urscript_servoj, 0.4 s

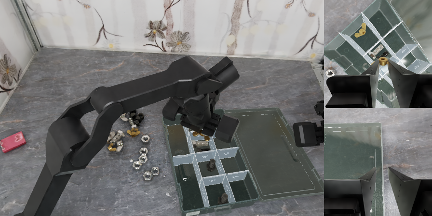R joints -24 93 55 -31 -24 -31, 345 -380 65, 47 24 -85, 24 -96 -14, 22. L joints -51 127 115 -64 0 -25, 311 -73 102, 16 -19 -97, -44 -89 10, 13. Camera -120 2 701, 64 5 -76, 8 -100 0
servoj([-0.4168, 1.6222, 0.9668, -0.5403, -0.4158, -0.5342]) # right
rq_move(190) # right
servoj([-0.8833, 2.2129, 2.0120, -1.1193, -0.0028, -0.4301]) # left
rq_move(216) # left

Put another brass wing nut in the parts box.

rq_move(188) # right
servoj([-0.9054, 2.2362, 2.0493, -1.1122, -0.0018, -0.3578]) # left
rq_move(238) # left
